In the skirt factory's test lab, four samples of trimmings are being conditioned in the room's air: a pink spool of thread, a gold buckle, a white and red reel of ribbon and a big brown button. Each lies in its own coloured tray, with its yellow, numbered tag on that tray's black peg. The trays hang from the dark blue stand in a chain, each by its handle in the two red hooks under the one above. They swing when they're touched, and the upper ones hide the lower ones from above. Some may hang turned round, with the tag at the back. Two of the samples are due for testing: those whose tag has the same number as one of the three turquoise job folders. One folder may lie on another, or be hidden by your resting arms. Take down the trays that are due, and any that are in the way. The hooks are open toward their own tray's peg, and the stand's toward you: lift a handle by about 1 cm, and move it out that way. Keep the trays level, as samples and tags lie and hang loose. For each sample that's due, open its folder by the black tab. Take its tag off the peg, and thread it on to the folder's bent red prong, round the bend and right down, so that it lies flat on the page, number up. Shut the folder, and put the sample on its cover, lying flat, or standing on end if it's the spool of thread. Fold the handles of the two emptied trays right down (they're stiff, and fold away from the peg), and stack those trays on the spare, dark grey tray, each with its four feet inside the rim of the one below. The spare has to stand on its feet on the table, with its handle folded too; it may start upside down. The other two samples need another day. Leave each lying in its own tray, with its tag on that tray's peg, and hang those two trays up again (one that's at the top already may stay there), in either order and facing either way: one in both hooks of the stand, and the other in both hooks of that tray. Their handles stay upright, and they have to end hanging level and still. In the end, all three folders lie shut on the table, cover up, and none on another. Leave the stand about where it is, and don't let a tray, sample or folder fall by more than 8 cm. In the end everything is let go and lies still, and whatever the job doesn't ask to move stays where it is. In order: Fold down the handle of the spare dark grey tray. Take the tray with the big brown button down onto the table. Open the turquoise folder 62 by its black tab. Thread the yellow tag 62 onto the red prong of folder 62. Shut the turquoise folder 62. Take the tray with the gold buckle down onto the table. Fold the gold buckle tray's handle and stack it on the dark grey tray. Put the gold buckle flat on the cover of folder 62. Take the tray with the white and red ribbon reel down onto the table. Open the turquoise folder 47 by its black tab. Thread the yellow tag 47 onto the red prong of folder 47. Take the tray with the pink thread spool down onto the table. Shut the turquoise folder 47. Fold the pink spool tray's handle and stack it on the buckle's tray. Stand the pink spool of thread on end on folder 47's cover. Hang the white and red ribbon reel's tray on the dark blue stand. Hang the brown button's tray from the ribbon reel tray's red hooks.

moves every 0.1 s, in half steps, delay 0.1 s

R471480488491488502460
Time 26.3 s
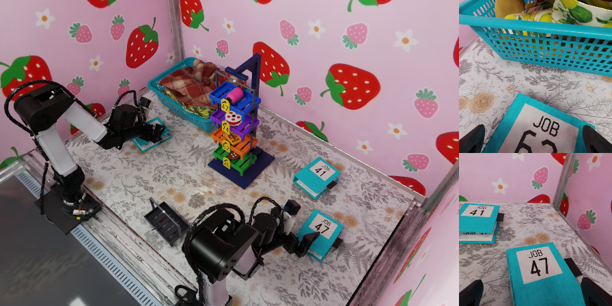C549 R550726386582522553556488418095 L425740496541547578587503452096

R440458478483474505460
R419446475477466504460
R414462478473466505475
R419518481459468515486
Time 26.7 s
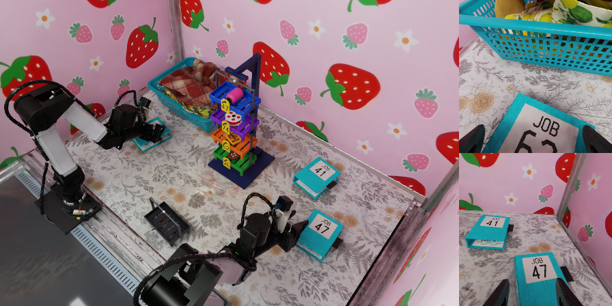C549 R541710382577517562564485425034 L425740496541547578587503452096

R414544485452468518500
R410532489455468516500
R413510492464470511500
R413496492467472505500
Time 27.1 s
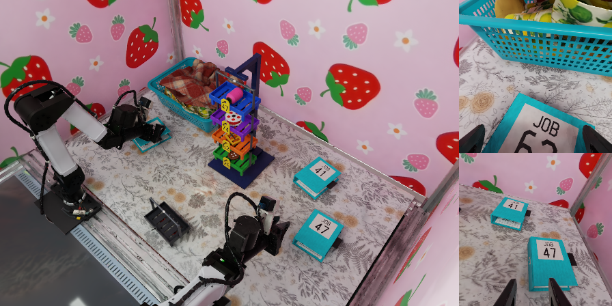C549 R528712380565531569576477440033 L425740496541547578587503452096

R413496489469474504500
R414498485469476501500
R419496481470478497500
R423492480472482493500
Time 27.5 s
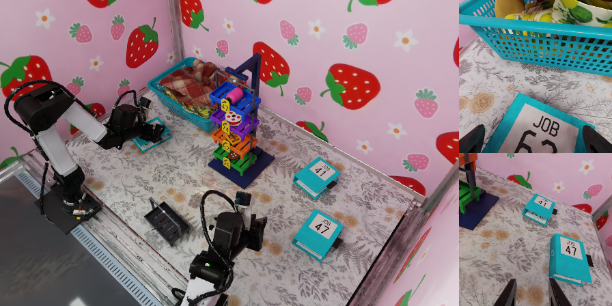C549 R513711381552539576586472457033 L425740496541547578587503452096

R426490480474484491500
R429486480478488490500
R435484480481492490500
R440486484482494489500
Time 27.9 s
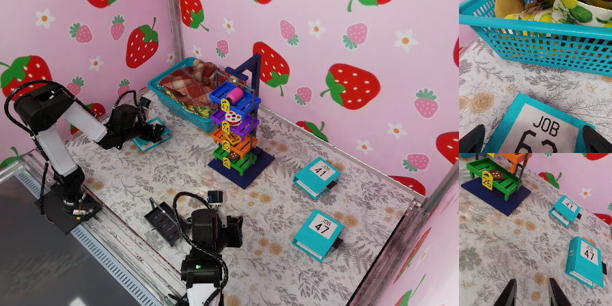C549 R496710381538548579591464479033 L425740496541547578587503452096

R446488487484496488500
R445488490485496486500
R447484494491496487500
R445484498492494485500
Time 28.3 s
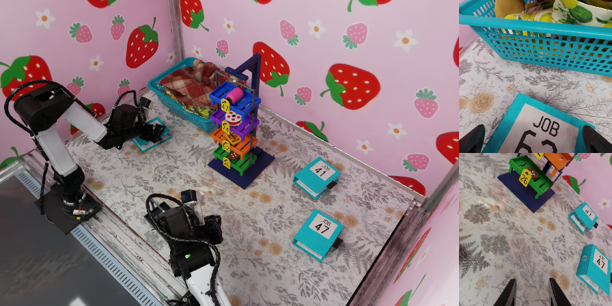C549 R479711380528556578590456500033 L425740496541547578587503452096

R443484502494492484500
R446484505495492486500
R443486511495488486500
R438486515497484484500
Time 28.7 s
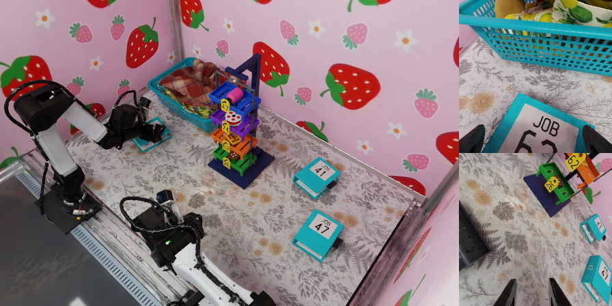C549 R467713381524560576585449513033 L425740496541547578587503452096

R444486515498484486500
R437488519500480484500
R431490524501476483500
R439484525502478487500
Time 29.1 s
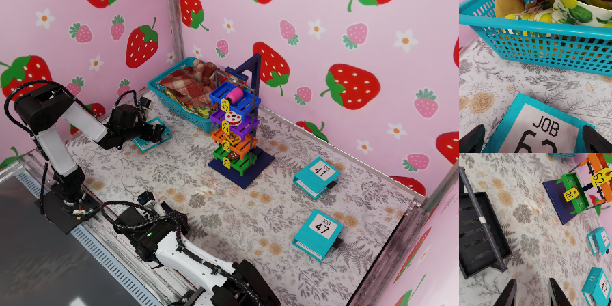C549 R456716382520563575577443527033 L425740496541547578587503452096

R433488530502474485500
R426492534500470482500
R436494527500474484500
R439498530500472484500
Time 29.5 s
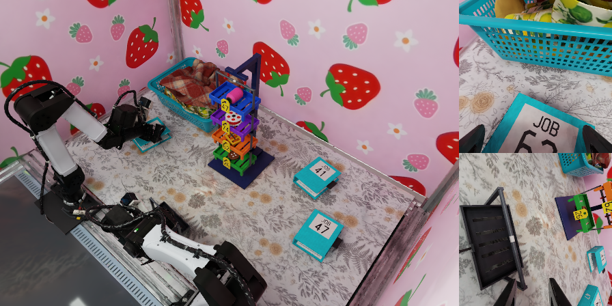C549 R448718385517563576569437537033 L425740496541547578587503452096

R444496528501472486500
R443498529501472486500
R456500531502478490500
R470498532504484496500
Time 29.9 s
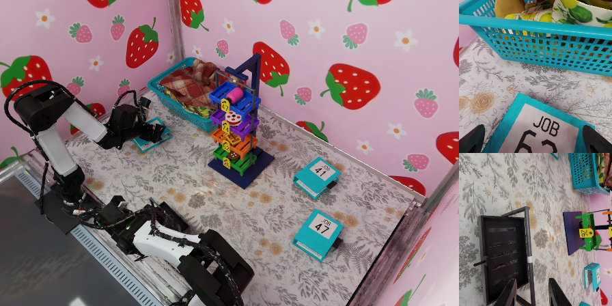C549 R440721388512564576556433548033 L425740496541547578587503452096

R480496531504490499500
R487500528503494500500
R491506524
R494508521
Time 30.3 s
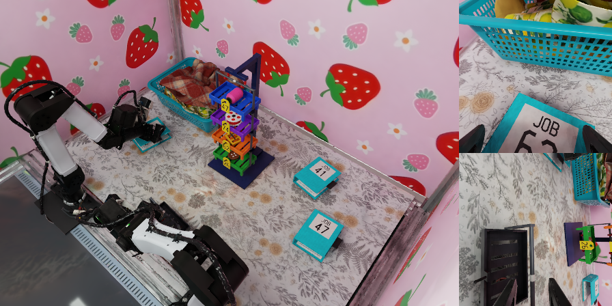C549 R438722392508563577554432550032 L425740496541547578587503452096

R496508520
R497510518501498499500
R498508513
R501506507
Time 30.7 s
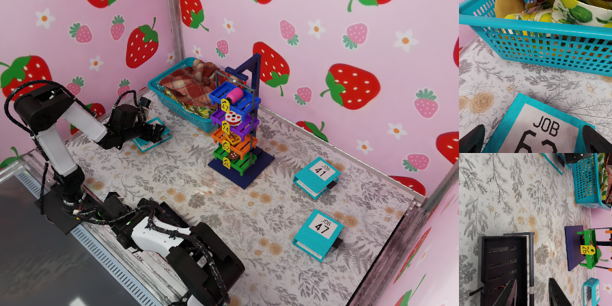C549 R437723395507563577553432550032 L425740496541547578587503452096

R501504504
R503504503
R504506502
R504506502
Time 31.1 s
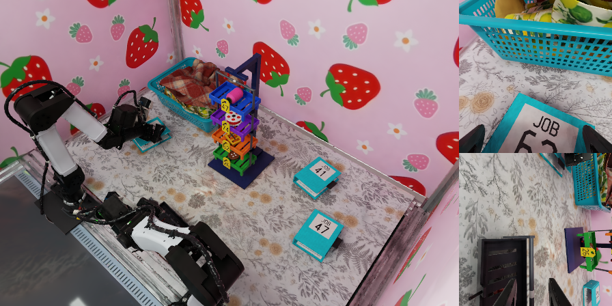C549 R437722395507563578553432550032 L425740496541547578587503452096

R504506502
R503502500
hold
hold
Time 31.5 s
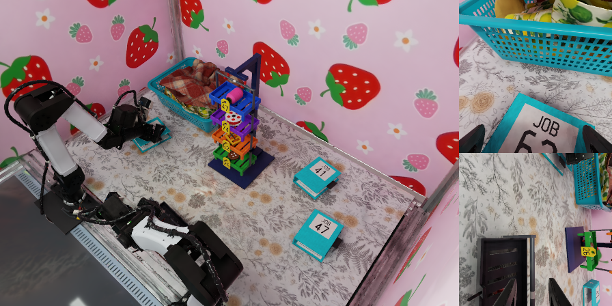C549 R437723395507563577553432551032 L425740496541547578587503452096

hold
R504510510
R506516519
R507522523
R499514517
R492508515
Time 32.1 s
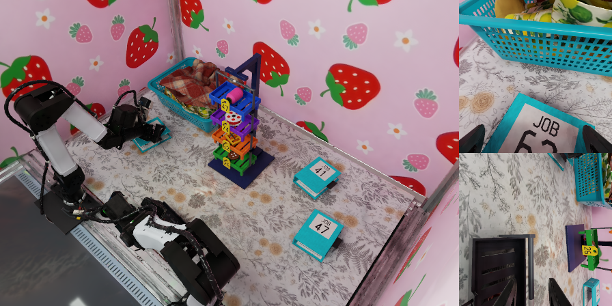C549 R439727398510563577553431550032 L425740496541547578587503452096

R492506515
R496510517
R498512515
R495512515
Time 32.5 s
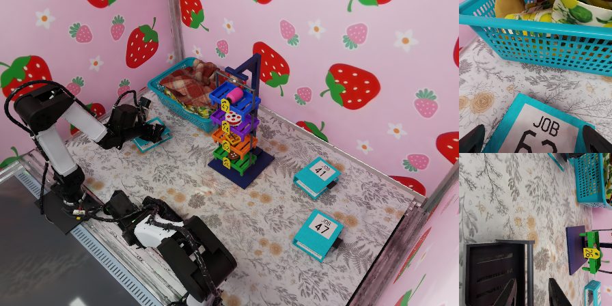C549 R439728400509563577553431550032 L425740496541547578587503452096

R493510514
R494506508
R494502505
R493498504
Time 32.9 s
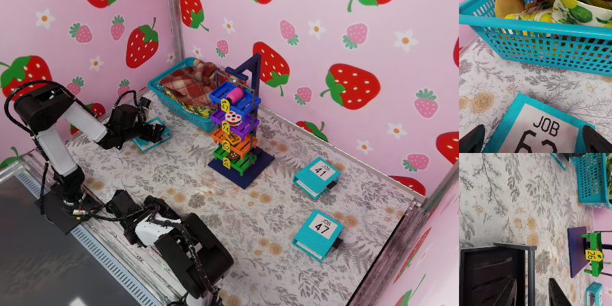C549 R439729401509563577553431550032 L425740496541547578587503452096

R494498502
R494500502
R494500502
R496500501
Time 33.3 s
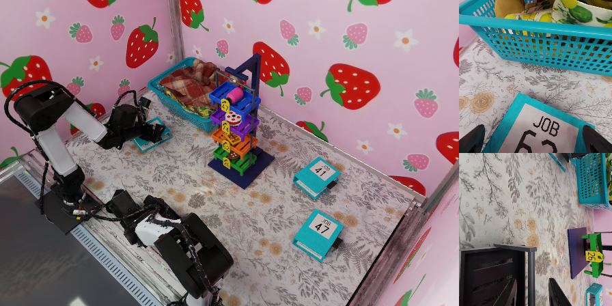C549 R439729401508563577553431550032 L425740496541547578587503452096

hold
hold
hold
R500498500500502500467
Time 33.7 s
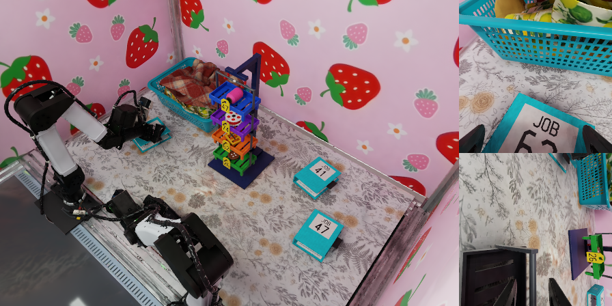C549 R439729401508563577553432551032 L425740496541547578587503452096

R500498500500502500467
R500498500500502500488
R500500500500500500495
R500500500500500500495
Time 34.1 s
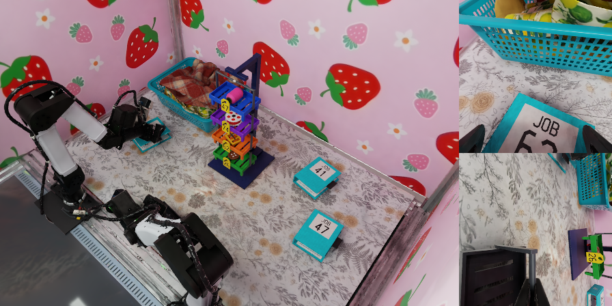C549 R439729401508563577553432550006 L425740496541547578587503452096

R500500500500500500495
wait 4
R500502500
R501506501499500501495
R504506504490500509495
R508508509483500517495
R512510511473500527495
R512512508467498535495
R508514503462496539495
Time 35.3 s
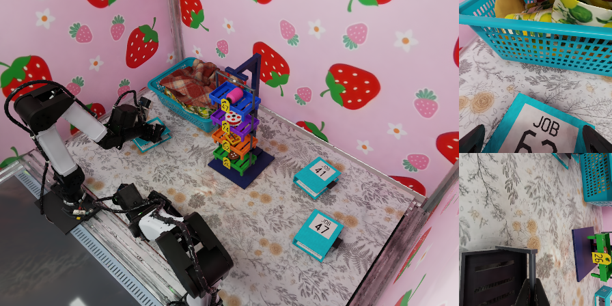C549 R442729405503569572560441554006 L425740496541547578587503452096

R506516498459494541495
R502518496458492543495
R500520494456492541495
R496524493456490541495
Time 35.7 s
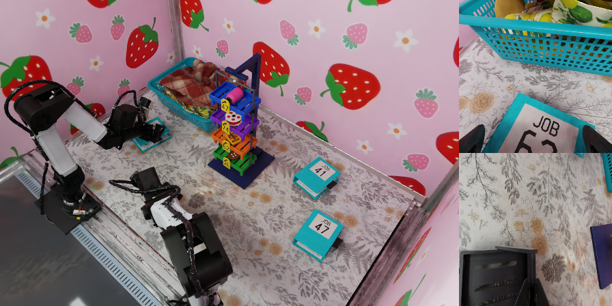C549 R445729408491578561570461560006 L425740496541547578587503452096

R494528490455490543495
R495530488456490544495
R495526488456490544495
R495528488458490543495
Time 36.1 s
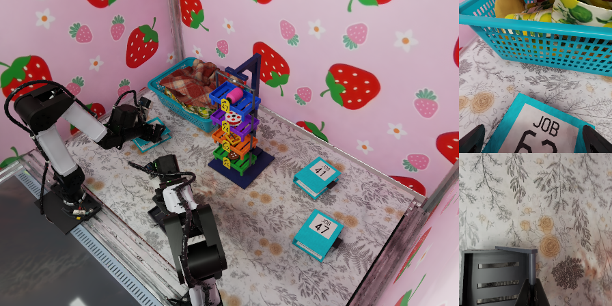C549 R448732411472585544576491565006 L425740496541547578587503452096

R491530487456490541495
R490530485458488543495
R490530482458488543495
R489532478458488543495
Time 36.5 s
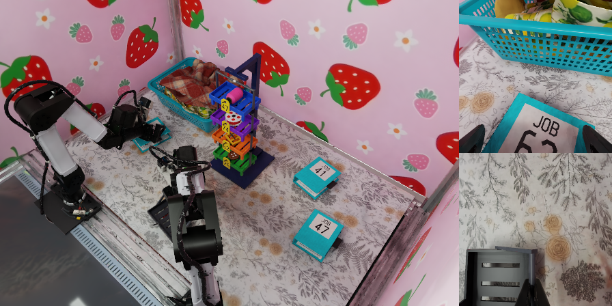C549 R450734414457585531575515564006 L425740496541547578587503452096

R487532477459488541495
R486532475459488541495
R487532474459488541495
R487530474459488541495
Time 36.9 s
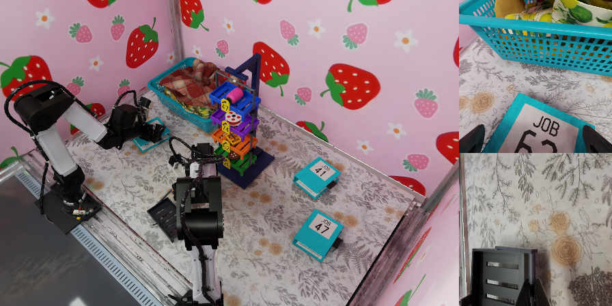C549 R452738415438577514568545558006 L425740496541547578587503452096

R488530471462488539495
R486524469470490529495
R486522469473490527495
R486522469473490527495
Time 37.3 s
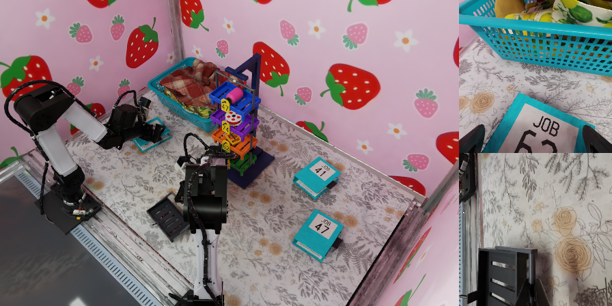C549 R452741416426567504559563551006 L425740496541547578587503452096

R489520472474490525495
R489514472482490519495
R492510473487492512495
R493504474494492505495
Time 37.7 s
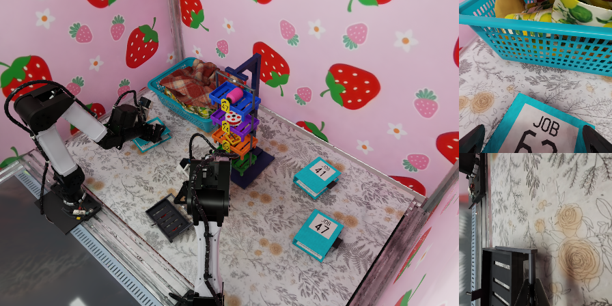C549 R451743416420560498552572546006 L425740496541547578587503452096

R494500476497492500495
R496500477497492500495
R496500477497494500495
R496500477497492500495
R496500477497492500495
R496500477497494500495
R496500477497494500495
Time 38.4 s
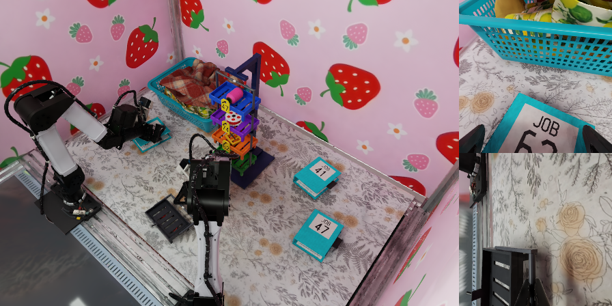C549 R451743416420559497552572546006 L425740496541547578587503452096

R494500478497494500495
R497500481497494500495
R495500486
R498500491
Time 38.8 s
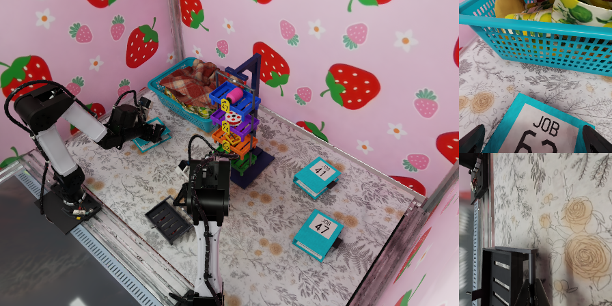C549 R451743414420559495551572547006 L425740496541547578587503452096

R498500494
hold
hold
hold
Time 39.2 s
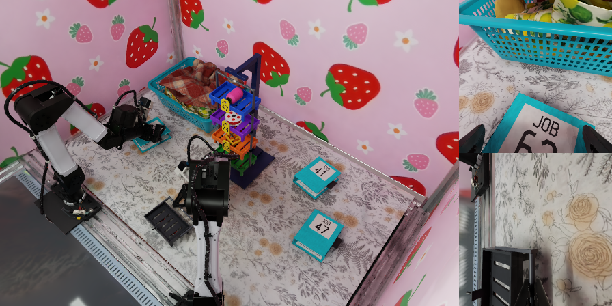C549 R451743413420559495550572547006 L425740496541547578587503452096

hold
R500500500499502499521
R500500500499502499521
R500498500500502500516
R501490510
R501488510502504506500
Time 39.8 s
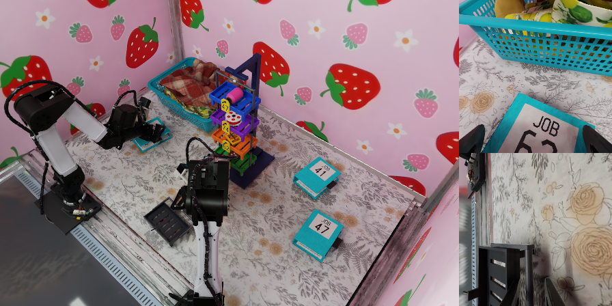C549 R450744411421561493551572546025 L425740496541547578587503452096

R501488510504502504500
R501488510
R498488510
R506482510
R512476511
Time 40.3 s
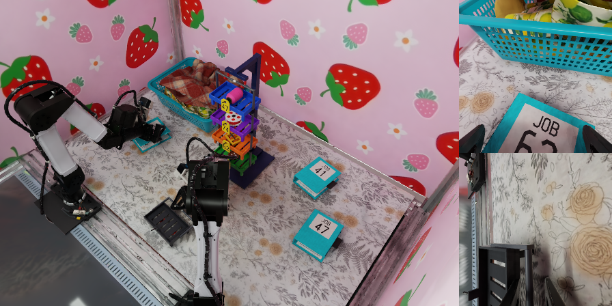C549 R450744412421561493551572546025 L425740496541547578587503452096

R521470511
R526466509
R535462501508500503500
R543460494514500504500
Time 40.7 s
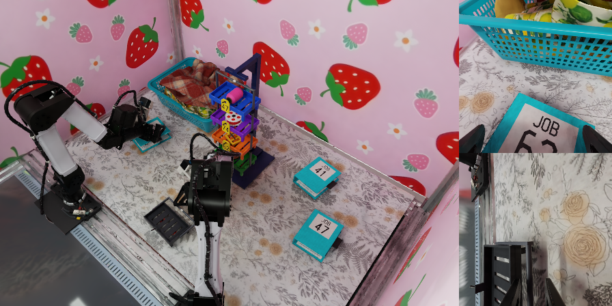C549 R454741413420560495552572546025 L425740496541547578587503452096

R549464489528504505500
R551472485541504504500
R559480488548506503500
R569484506556504503500
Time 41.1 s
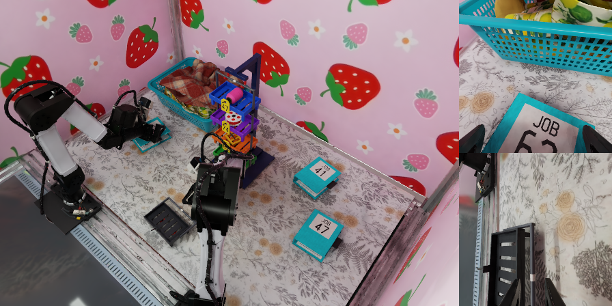C549 R463734410420559507553566553025 L425740496541547578587503452096

R581484522556504503500
R583486528555502502500
R568490523547500501500
R565488525544498501500
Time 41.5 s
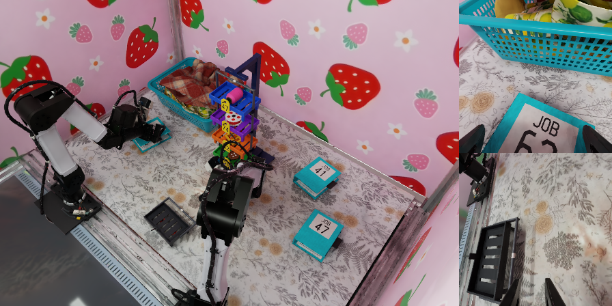C549 R476731412420555524556553563025 L425740496541547578587503452096

R568486528542500503500
R577486533542500503500
R581490535539502505500
R577498533535500506500
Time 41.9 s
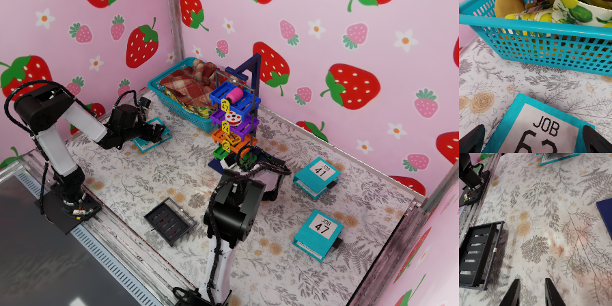C549 R490727416422548540559536572025 L425740496541547578587503452096

R575498533532500506500
R552500523527498506500
R552498523525500507500
R556498528525500507500
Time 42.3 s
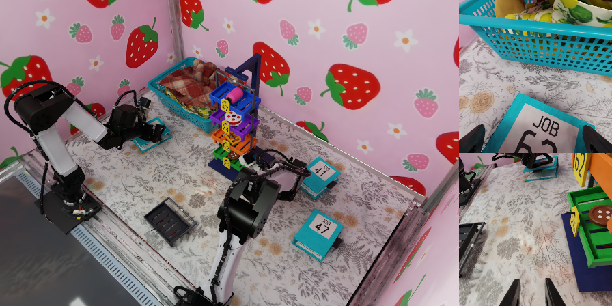C549 R501725420423542548560525576025 L425740496541547578587503452096

R570498537529502509500
R556504528522502507500
R551506524522502510500
R547504525522502510500
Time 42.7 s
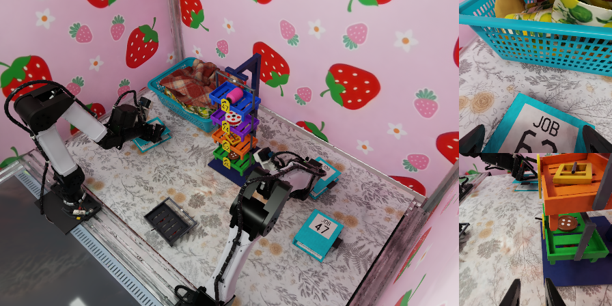C549 R513723425424534555562513577025 L425740496541547578587503452096

R552504531524502509500
R547508525519502510500
R537510518514502509500
R516512518509502510500
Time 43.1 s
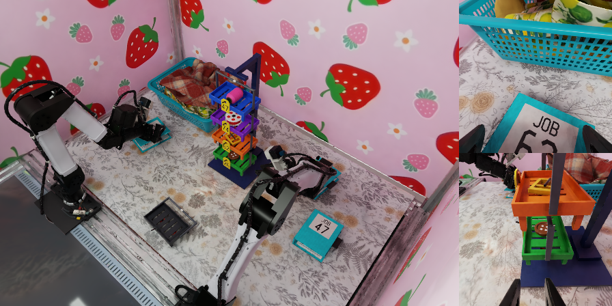C549 R521721430424527560563503578025 L425740496541547578587503452096

R500514518506502510500
R494516521505500509500
R493520522502502509500
R490520522501500507500
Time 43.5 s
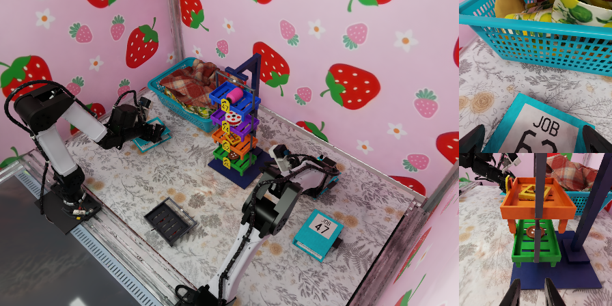C549 R522720432425523562564500577025 L425740496541547578587503452096

R486520523499500508500
R489514523502500506500
R491514516501500507500
R494512511500500506500
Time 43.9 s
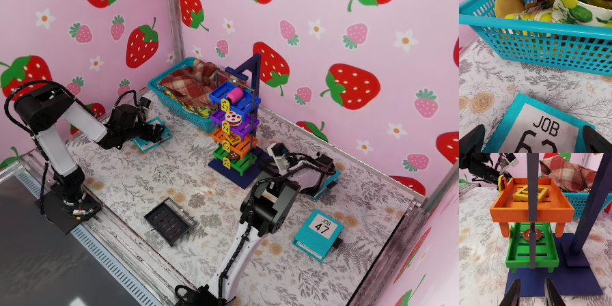C549 R521721435425522562564501577025 L425740496541547578587503452096

R495508507
R494510505
R493510504
R493510504
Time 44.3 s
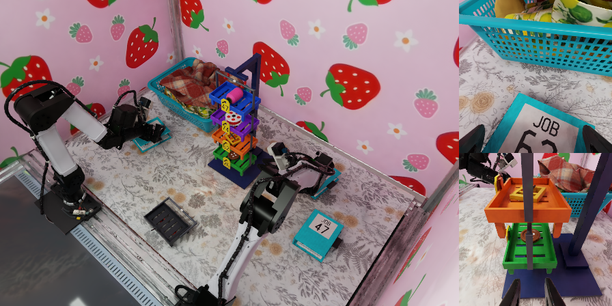C549 R521722436425522563564501577025 L425740496541547578587503452096

R493510501
R494510500
R497510500
R500508500
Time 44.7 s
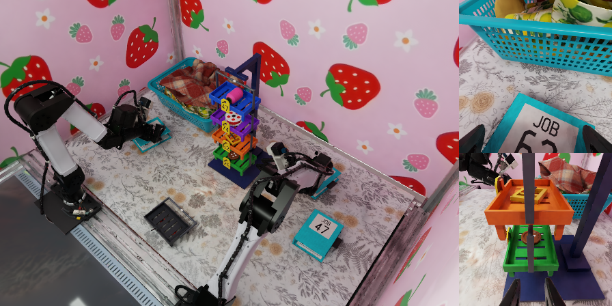C549 R520722436425521562564501577025 L425740496541547578587503452096

R500508500
R500508500
R500508500
R500508500
R500506500
hold
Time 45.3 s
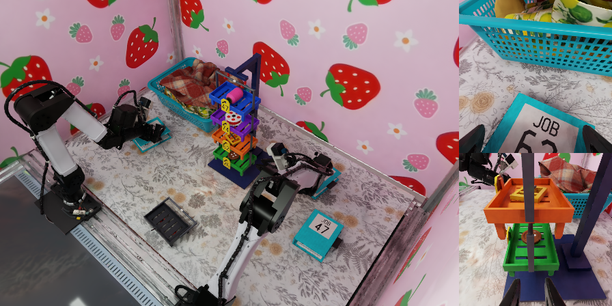C549 R520723436424521562564502577025 L425740496541547578587503452096

hold
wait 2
R487502509
R478502517
R472500522
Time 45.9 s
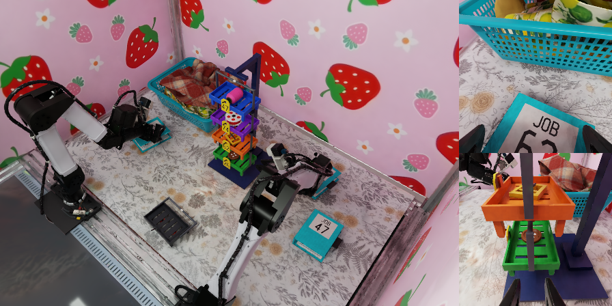C549 R518725436424520562564505577025 L425740496541547578587503452096

R483484520506498495500
R493472522509500492500
R497468518509502492500
R496468517509502492500
